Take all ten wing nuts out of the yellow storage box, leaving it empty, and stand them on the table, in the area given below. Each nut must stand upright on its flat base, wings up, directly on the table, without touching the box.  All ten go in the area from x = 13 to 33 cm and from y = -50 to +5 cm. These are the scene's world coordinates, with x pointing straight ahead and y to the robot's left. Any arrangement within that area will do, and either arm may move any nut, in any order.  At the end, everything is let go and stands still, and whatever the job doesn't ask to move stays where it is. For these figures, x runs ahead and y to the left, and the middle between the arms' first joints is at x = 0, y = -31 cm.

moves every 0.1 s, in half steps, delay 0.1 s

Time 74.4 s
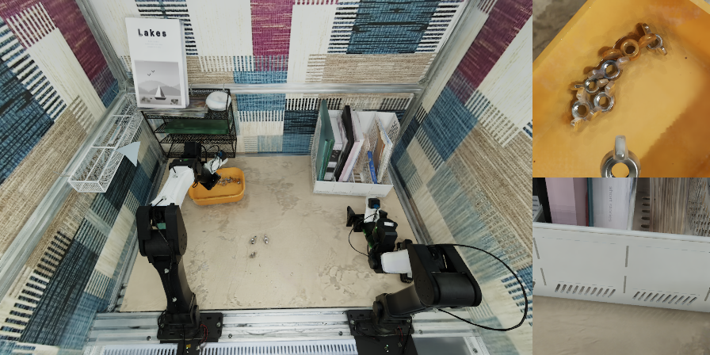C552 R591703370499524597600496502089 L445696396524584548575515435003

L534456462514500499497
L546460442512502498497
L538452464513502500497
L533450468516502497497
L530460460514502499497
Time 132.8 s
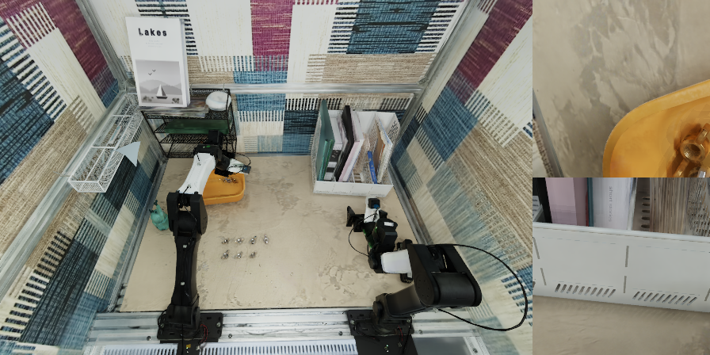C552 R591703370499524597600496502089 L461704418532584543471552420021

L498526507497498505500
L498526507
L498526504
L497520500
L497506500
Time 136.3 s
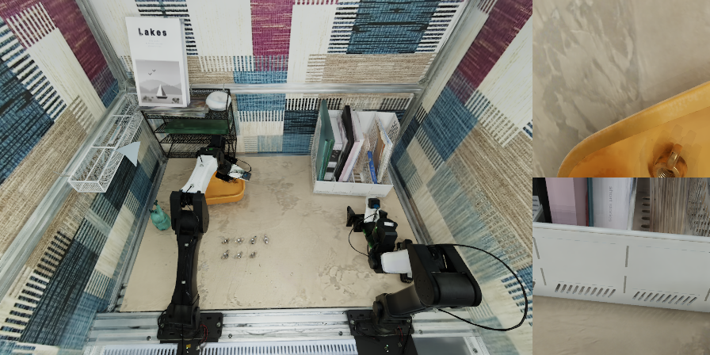C552 R591703370499524597600496502089 L462711416532587537461548421021

L499536493493502498500
L499538493493502498500
L499540493492502499500
L499542493490502498500
L498546491490502498500
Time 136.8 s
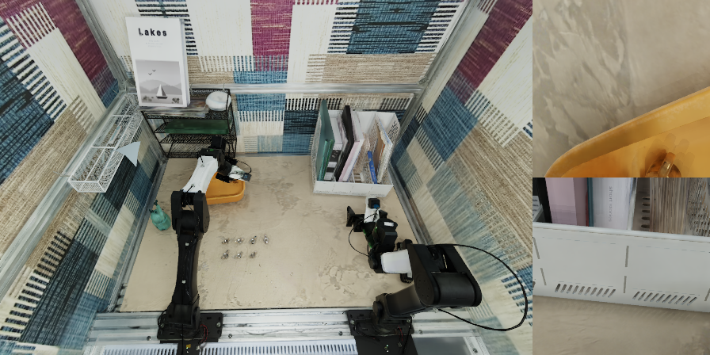C552 R591703370499524597600496502089 L462714416532588535461546420021

L498540491490502498500
L499530493493502498500
L499532493493502498500
L498534491493502498500
L498534491493502498500
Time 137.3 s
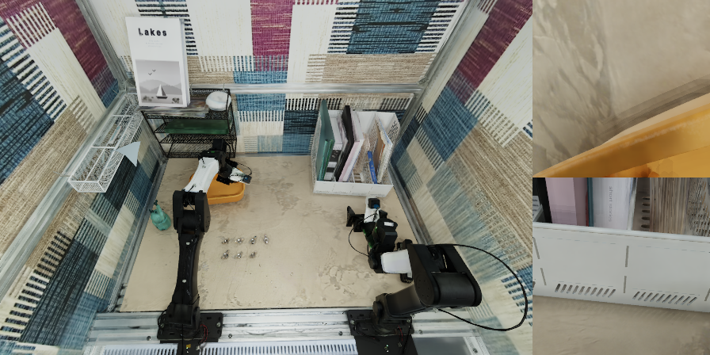C552 R591703370499524597600496502089 L462718416532589533461544419021

L499532493493502498500
L498532491493502498500
L499530493493502498500
L499526493493502498500
L499524493495502497500
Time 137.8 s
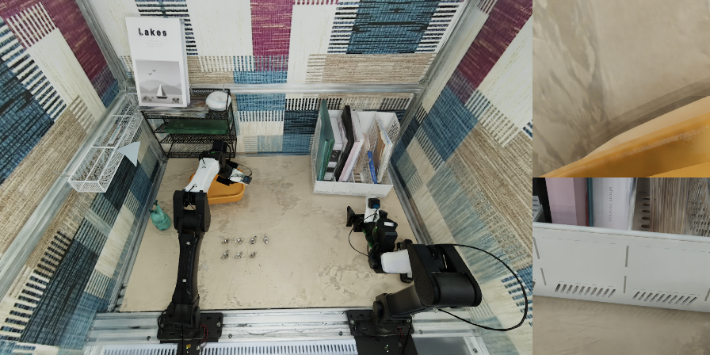C552 R591703370499524597600496502089 L462719415532589532461543419021

L499520493
L498516494
L496514495
L496514495
L496512495
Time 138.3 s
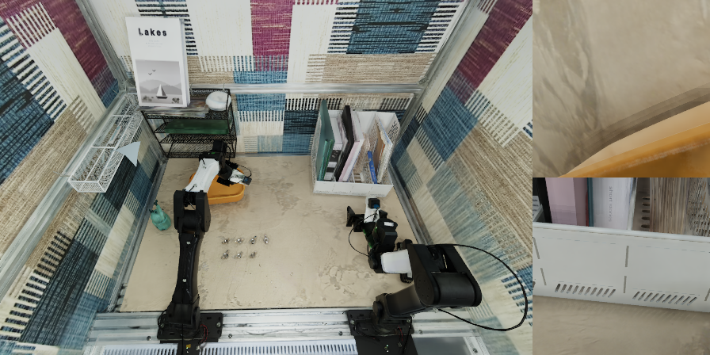C552 R591703370499524597600496502089 L462721415533589531461543418021

L500506497
L500500500
hold
hold
L501498502501500502479
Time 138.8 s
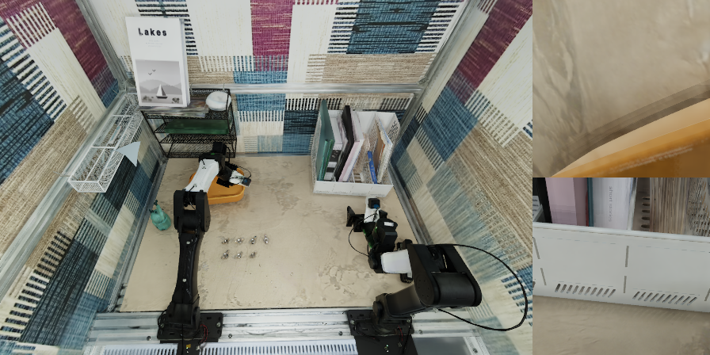C552 R591703370499524597600496502089 L461722414533590529461541418021

L501498502501500502479
L500498500501500502494
hold
hold
hold
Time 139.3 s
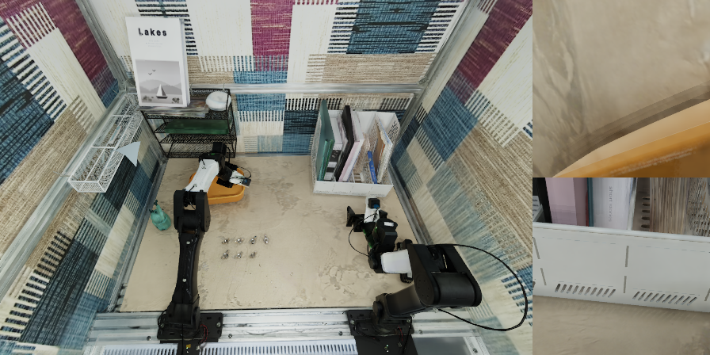C552 R591703370499524597600496502089 L461722415533589530461542418004

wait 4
L498482501503500500496
L498468504506500501496
L494438502510498500496
L490406500516496497496
L486374499517482492496
L483342504520470486496
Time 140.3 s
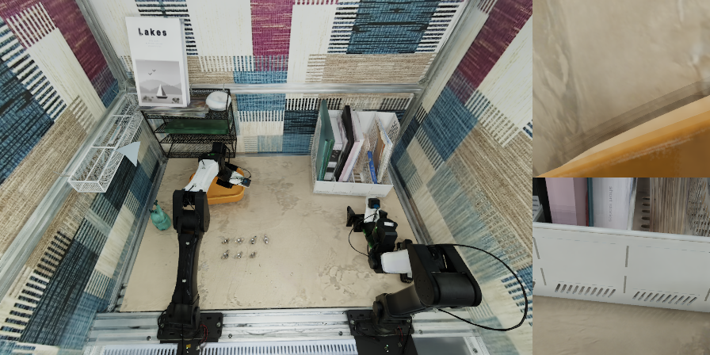C552 R591703370499524597600496502089 L461721413533590529461542418004

L473340499517456483496
L469356487512450480496
L462392472503446482496
L459416466499444483496
L457434463496444483496
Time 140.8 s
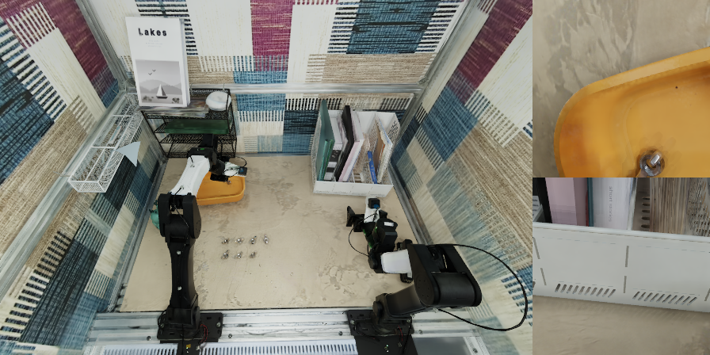C552 R591703370499524597600496502089 L457701408532586539485545412004

L457440460497444484496
L457442460497444484496
L459442462500444484496
L460446460500442484496
L460454457500442484496
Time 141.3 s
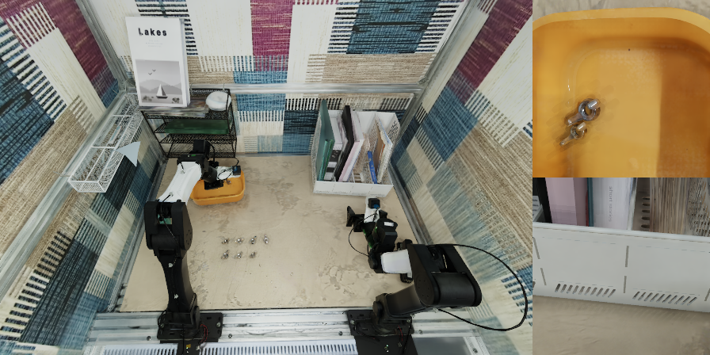C552 R591703370499524597600496502089 L450699395526589539518535408004

L460460457501442486496
L462464456501444486496
L462466456501444486496
L462468456503442487496
L462474453503442487496
